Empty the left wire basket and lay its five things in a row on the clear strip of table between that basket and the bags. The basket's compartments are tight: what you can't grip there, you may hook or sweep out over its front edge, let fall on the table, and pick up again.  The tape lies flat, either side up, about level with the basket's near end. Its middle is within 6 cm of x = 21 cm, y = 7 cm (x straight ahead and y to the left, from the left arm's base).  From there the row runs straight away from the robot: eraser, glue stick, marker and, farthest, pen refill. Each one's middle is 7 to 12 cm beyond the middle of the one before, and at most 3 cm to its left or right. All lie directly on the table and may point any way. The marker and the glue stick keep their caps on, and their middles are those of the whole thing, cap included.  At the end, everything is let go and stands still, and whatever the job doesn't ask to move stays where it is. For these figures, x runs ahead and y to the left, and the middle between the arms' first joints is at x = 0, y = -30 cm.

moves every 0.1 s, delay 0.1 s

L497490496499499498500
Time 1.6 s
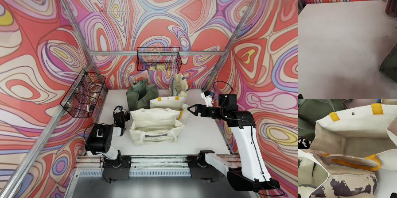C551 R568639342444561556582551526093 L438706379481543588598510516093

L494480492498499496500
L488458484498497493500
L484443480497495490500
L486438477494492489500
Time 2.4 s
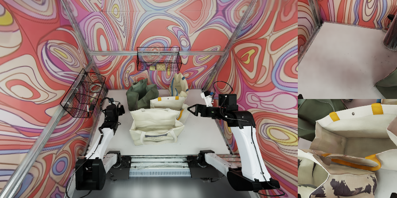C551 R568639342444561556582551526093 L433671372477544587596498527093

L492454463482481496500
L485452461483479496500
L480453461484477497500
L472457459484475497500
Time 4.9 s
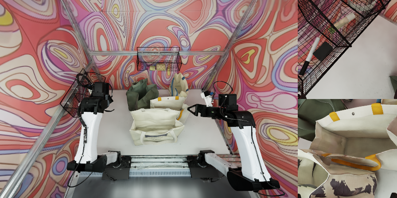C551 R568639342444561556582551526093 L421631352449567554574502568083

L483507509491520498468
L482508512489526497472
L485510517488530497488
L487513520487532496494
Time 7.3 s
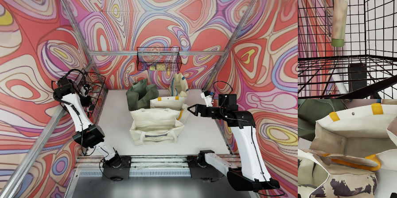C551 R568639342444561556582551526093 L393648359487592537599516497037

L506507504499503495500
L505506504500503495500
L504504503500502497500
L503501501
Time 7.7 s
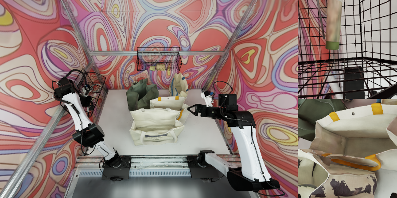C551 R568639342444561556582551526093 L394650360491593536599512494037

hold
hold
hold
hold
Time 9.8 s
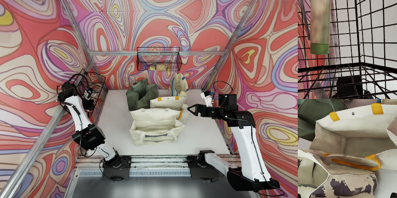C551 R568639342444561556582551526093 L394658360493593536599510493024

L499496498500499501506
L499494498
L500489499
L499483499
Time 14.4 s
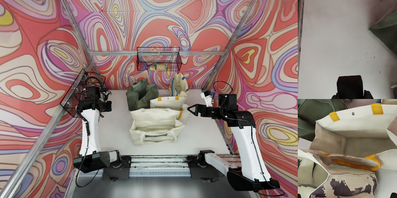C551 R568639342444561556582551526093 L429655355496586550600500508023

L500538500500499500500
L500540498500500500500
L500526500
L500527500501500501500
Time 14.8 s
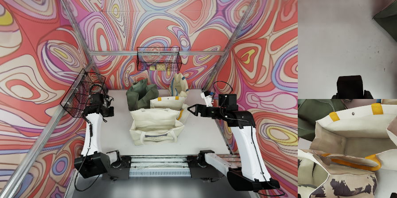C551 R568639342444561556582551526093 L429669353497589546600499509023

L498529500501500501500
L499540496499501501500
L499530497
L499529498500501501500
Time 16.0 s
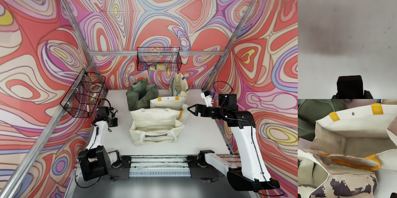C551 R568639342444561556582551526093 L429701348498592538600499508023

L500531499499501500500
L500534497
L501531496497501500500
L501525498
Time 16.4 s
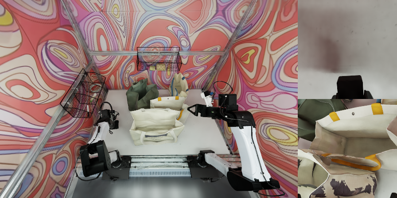C551 R568639342444561556582551526093 L428710347498593536600499507023

L500520499
L501519498
L501517497
L501516497
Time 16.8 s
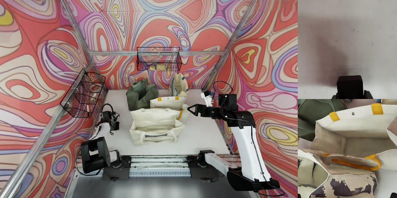C551 R568639342444561556582551526093 L428715347498593536600499507023

L501513497
L501513496
L502514495
L502515494
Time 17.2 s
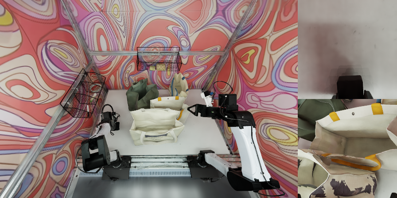C551 R568639342444561556582551526093 L428717348498593537600500506023

L502513494
L502510494
L502508494498501500517
L502508493498501499517
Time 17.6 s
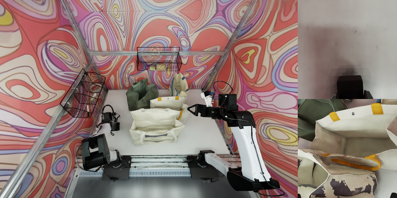C551 R568639342444561556582551526093 L428719348498593537600500506026

L502508493497501499511
L503508492
L503507493
L503505495
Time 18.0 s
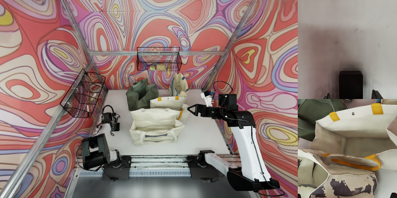C551 R568639342444561556582551526093 L428720347498593536600500506040

L502502498
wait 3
L501492500502500500500
L501484499504500500500
L501466501507500500500
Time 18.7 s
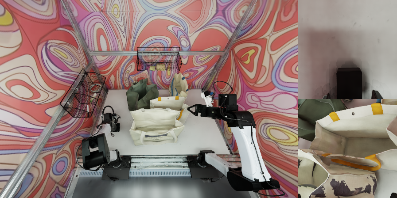C551 R568639342444561556582551526093 L428721346499594535600499506040

L500450504510499500500
L500436512510498500495
L500428519508497501495
L502427521506496500492
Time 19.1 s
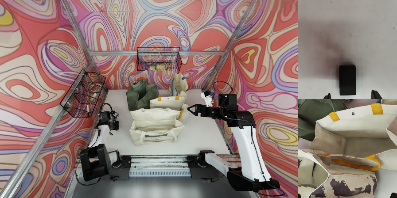C551 R568639342444561556582551526093 L428706349498590544600500506037

L503429519504495500494
L502434515502494500494
L500438515501494500500
L499443514501495500500
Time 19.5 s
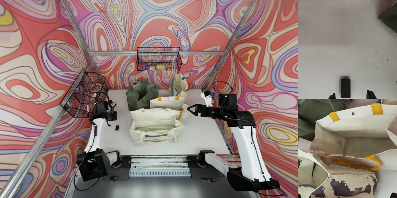C551 R568639342444561556582551526093 L429682358497585552600499507028

L498445514501496500500
L498445514502496500500
L498444515503497500500
L496445516503497501500
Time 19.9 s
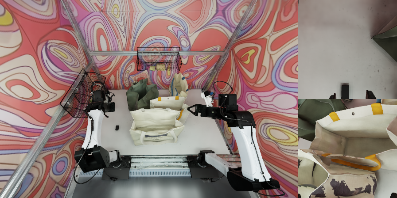C551 R568639342444561556582551526093 L429664365496583556600499509028

L493447517503498502500
L482455520502500504500
L471462522502502505500
L465471520500503507500
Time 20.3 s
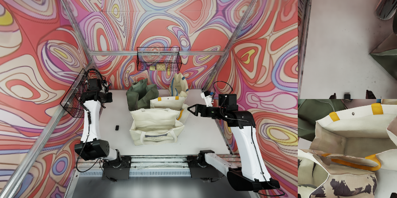C551 R568639342444561556582551526093 L426647374494580560600501509028

L464477519500505508500
L473482515500506507500
L472487514499507508500
L468491514498507510500
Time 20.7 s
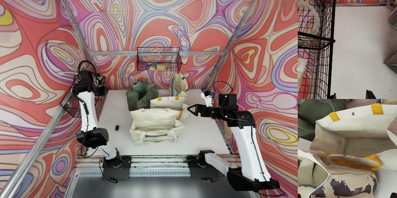C551 R568639342444561556582551526093 L414640381490579561600507506028

L472494512498506509500
L471505511496507510500
L472511509494507511500
L476509507495505510500
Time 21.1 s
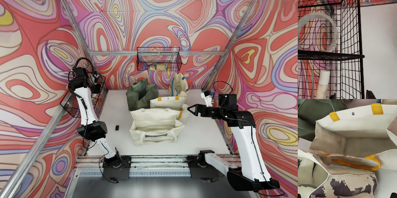C551 R568639342444561556582551526093 L404640386487580559599516500028

L478510506495504510500
L481509504495503509500
L480508504496503509500
L481507504497502508500
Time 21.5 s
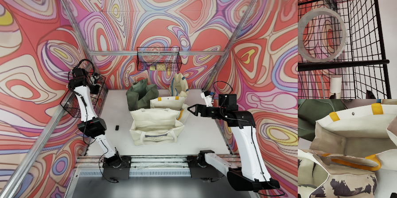C551 R568639342444561556582551526093 L398645388485583554597523493028

L483506503497501507500
L486502503498500506500
L487501504499500506500
L488501503499500505500
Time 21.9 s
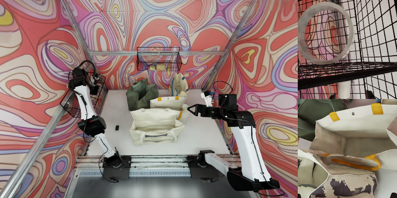C551 R568639342444561556582551526093 L395648389482584551596526490028

L488501502499500505500
L487502503498499505500
L487502504498499505500
L489500503499499504500
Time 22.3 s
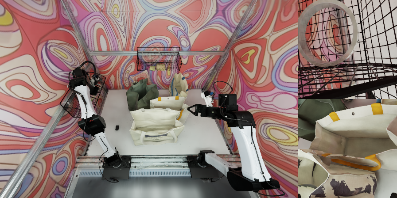C551 R568639342444561556582551526093 L393650390481585550595529488028

L492498500500499503500
L494496499500498503500
L494496499501498503500
L495495499501498502500
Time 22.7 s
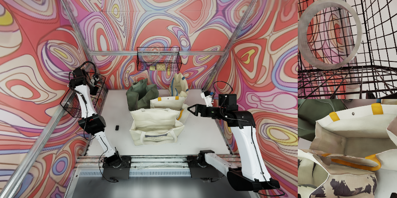C551 R568639342444561556582551526093 L392651391480585549594530487028

L495496499
L496495500
L496495500
L498495500
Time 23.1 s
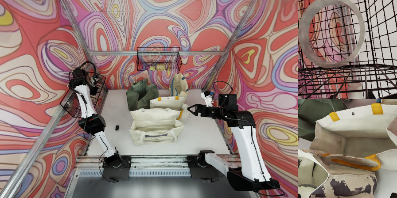C551 R568639342444561556582551526093 L391651390478585548594531488028

L499498500
hold
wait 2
L502507501498500500500
L503514501496500500500
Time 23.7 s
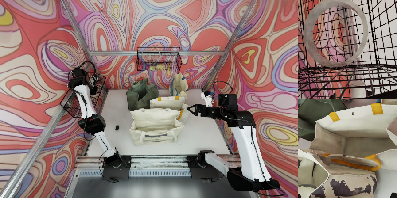C551 R568639342444561556582551526093 L391650391477584549594532488028

L503519501494500499500
L501520501493500499500
L500516502494500500500
L500517502494500499500
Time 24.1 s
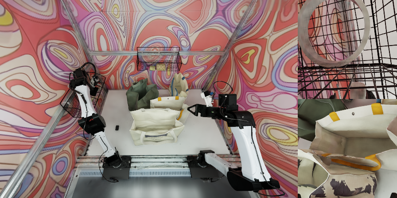C551 R568639342444561556582551526093 L390654390477586545594532488028

L502513501495501499500
L503508501497501499500
L504505500
L504504500
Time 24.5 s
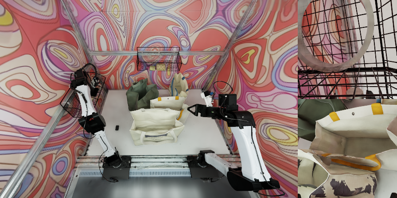C551 R568639342444561556582551526093 L389656391477587543594531488028

L504504500498501499495
L504504500498501499495
L504504500498501499490
L503504501498501500490
L502503501499501500490
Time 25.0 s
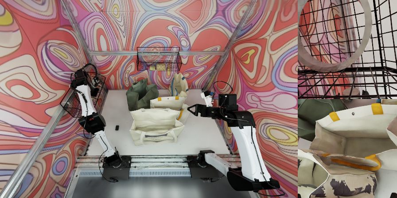C551 R568639342444561556582551526093 L390657390477588542594531487019

L501502501499501500492
L501502500499501499495
L501502500499500499495
L501499500501500499505
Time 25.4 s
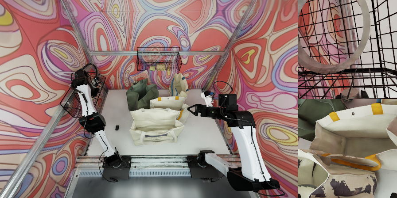C551 R568639342444561556582551526093 L390657391477588541594531487017

L501496500
L501490499504501500500
L501484499506501500500
L501478499508500500500
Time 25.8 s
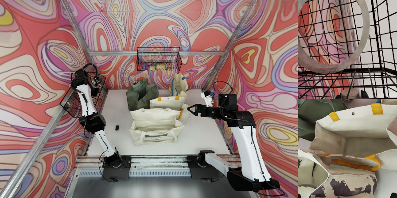C551 R568639342444561556582551526093 L390657391477588541594530487017

L502472498509500501500
L502473498509500501500
L501473498509500502500
L501475497508500502500
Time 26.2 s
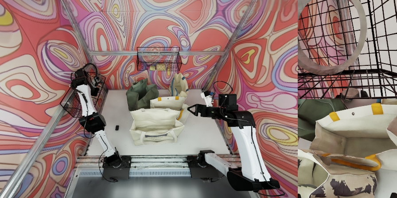C551 R568639342444561556582551526093 L391656391479588543594530486017

L501475497508500502500
L501476497508500502500
L501476497507500502500
L500480498506500502500
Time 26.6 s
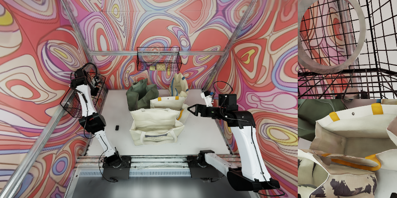C551 R568639342444561556582551526093 L391654391478587545594530487017

L499488499504500501500
L498495501
L498499501
hold
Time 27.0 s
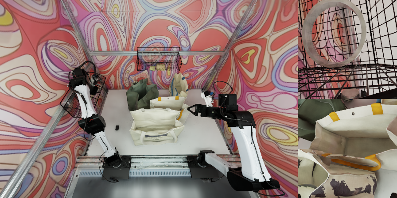C551 R568639342444561556582551526093 L391650390478584549594532488017

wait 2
L502496501501499500500
L505491501503498500500
L513482501506496501500
L520475501507494501500
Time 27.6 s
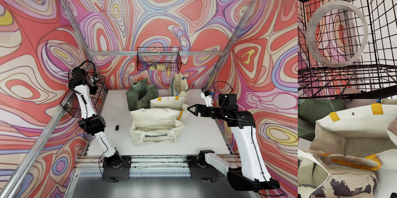C551 R568639342444561556582551526093 L391648391477583550594533489017

L527470499509494501500
L530470499509493500500
L532474497508492498500
L534479497506492496500
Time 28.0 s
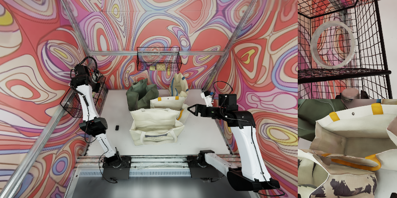C551 R568639342444561556582551526093 L400639391475578558594534495017

L537493494504492493500
L539505489501491490500
L528509488500492491500
L524514489500492490500
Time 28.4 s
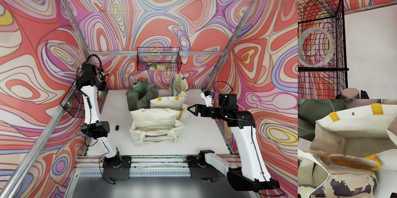C551 R568639342444561556582551526093 L413636389479577560596527500017

L523522491499492490500
L523526491498493490500
L525528491498494490500
L525529491499495490500
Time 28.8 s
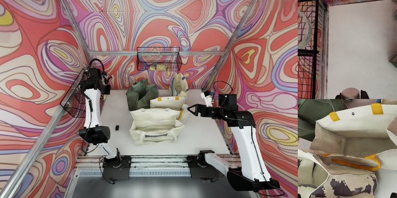C551 R568639342444561556582551526093 L421642384483581557598518504017

L521527492499495491500
L515532496499496493500
L509537500499497494500
L505544500497498495500
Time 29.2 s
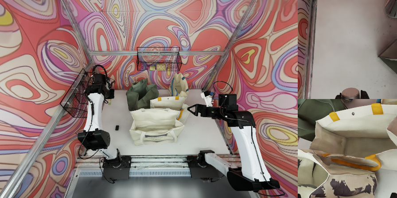C551 R568639342444561556582551526093 L426651380488583554599510507017

L504546502497499496500
L503544503498500497500
L503544502499500498500
L501529502
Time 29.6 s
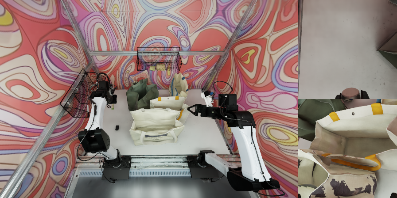C551 R568639342444561556582551526093 L428666379491587549600506507017

L500529502500499499500
L500532502500499499500
L500543499497499498500
L499535499497499499500
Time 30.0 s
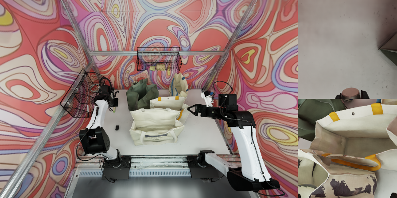C551 R568639342444561556582551526093 L428676379493587548600505506017

L499535500497499499500
L499540501497500498500
L500551498495500498500
L499543497494500498500
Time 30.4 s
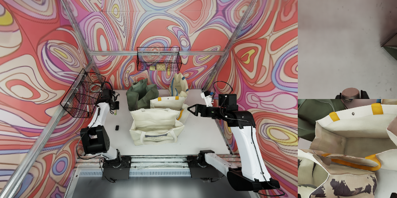C551 R568639342444561556582551526093 L428685378494588547600503506017

L500544499494500498500
L500546499495500498500
L500556496493500498500
L501547495493500498500
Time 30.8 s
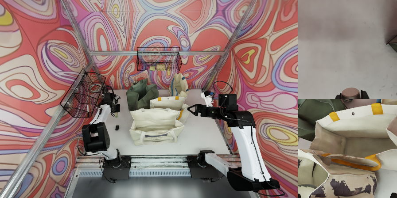C551 R568639342444561556582551526093 L428696378496589545600502506017

L500544496494501499500
L500539497496501499500
L500542495495501499500
L501542493494501499500
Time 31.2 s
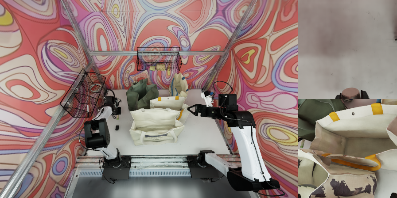C551 R568639342444561556582551526093 L428706378497591542600500506017

L501537494494501499500
L501531495495500499500
L501528494496500500500
L501527492495500500500
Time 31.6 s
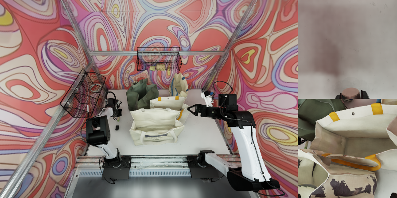C551 R568639342444561556582551526093 L428713378498591541600500506017

L501527491495500500500
L501524491495500500500
L501524490494500500500
L501525490494500499500
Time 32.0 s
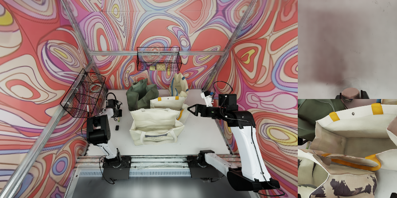C551 R568639342444561556582551526093 L428716379498591542600500506017

L501526490494500499500
L501524489494500500500
L501521489494500500500
L501519489494500500514
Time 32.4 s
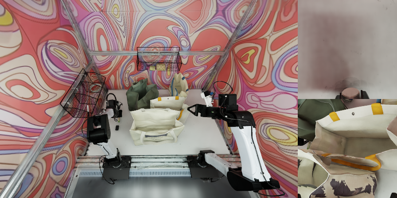C551 R568639342444561556582551526093 L428718379498591542600500506017

L502518489494500500514
L502519488494500500509
L502519488493500500500
L501517489494500500500
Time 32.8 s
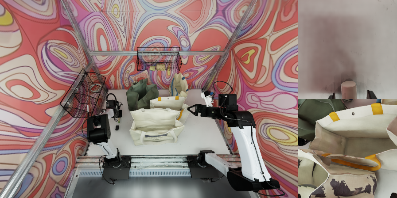C551 R568639342444561556582551526093 L428719378498591542600499506030

L501510493496500500500
L501505495
L500501497
L500501498
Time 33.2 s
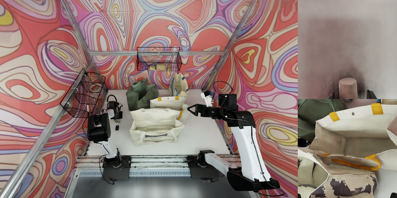C551 R568639342444561556582551526093 L429722376499592538600499506030

L500501498
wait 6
L500492500501500500500
L500485499503500500500
L500468498506499500507
L500451497510498500507
L500435491511494501500
